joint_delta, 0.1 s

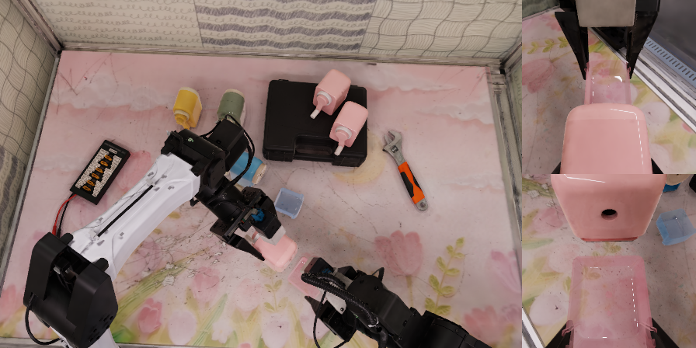R joints 56 51 36 -32 1 1, 154 -82 143, 39 54 -74, 81 -58 0, 54. L joints -31 109 90 -76 54 98, 225 15 180, -47 -67 -57, -82 58 -1, 54. Camera 77 22 911, 35 1 -94, 5 -100 0

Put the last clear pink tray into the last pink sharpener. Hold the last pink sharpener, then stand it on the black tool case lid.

R499526508517503496459 L500500500500500500459
